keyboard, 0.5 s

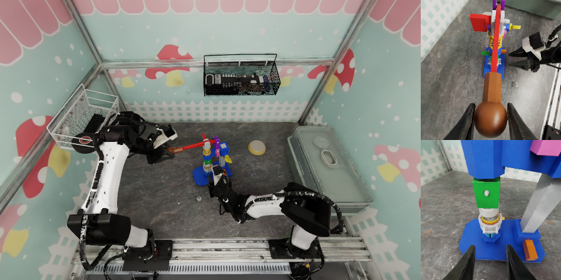R 16 777 404, -35 34 87, 93 1 37, 37. L -162 589 413, 63 72 30, 41 2 -91, 37. Camera 883, 0 78 63, 100 0 0

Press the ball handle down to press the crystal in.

L> d1 f23 s1 k4 j8 x13
